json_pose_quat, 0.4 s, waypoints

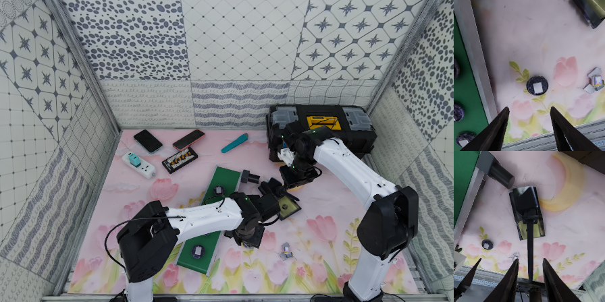R 338 -161 165, 7 3 -100, 32 -95 0, 34. L 201 -2 70, 14 -6 -99, -35 -94 0, 60. Camera -111 59 887, 64 0 -77, 0 -100 0
{"right": {"position": [0.338, -0.161, 0.165], "rotation": [0.008, -0.986, -0.162, -0.038], "gripper": 0.034}, "left": {"position": [0.201, -0.002, 0.070], "rotation": [0.015, 0.981, -0.180, 0.074], "gripper": 0.060}}

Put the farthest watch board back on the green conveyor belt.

{"right": {"position": [0.336, -0.161, 0.166], "rotation": [0.006, -0.986, -0.162, -0.033]}, "left": {"position": [0.208, -0.025, 0.064], "rotation": [0.010, 0.981, -0.175, 0.080], "gripper": 0.059}}
